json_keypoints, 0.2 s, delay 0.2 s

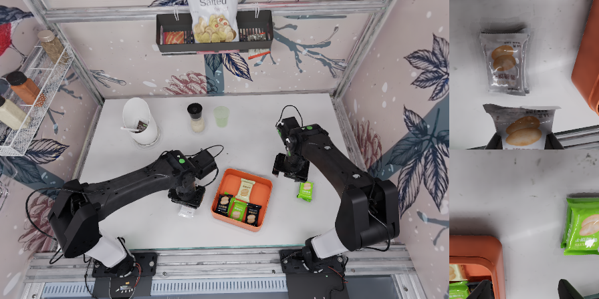R 255 -242 106, 0 0 -100, -34 -94 0, 60. L 175 94 93, -4 4 -100, -31 -95 -2, 37. Camera -91 -34 866, 52 1 -85, -2 -100 -2
{"right": {"points": [255.6, -242.2, 226.1, 268.9, -204.9, 106.0, 241.9, -280.0, 106.2]}, "left": {"points": [180.1, 89.0, 213.0, 166.6, 66.8, 92.5, 184.3, 120.5, 93.9]}}

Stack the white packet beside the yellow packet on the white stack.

{"right": {"points": [255.7, -242.4, 226.3, 269.1, -204.6, 106.3, 241.9, -280.2, 106.4]}, "left": {"points": [181.1, 109.1, 223.6, 171.1, 84.4, 103.5, 188.5, 135.9, 103.8]}}
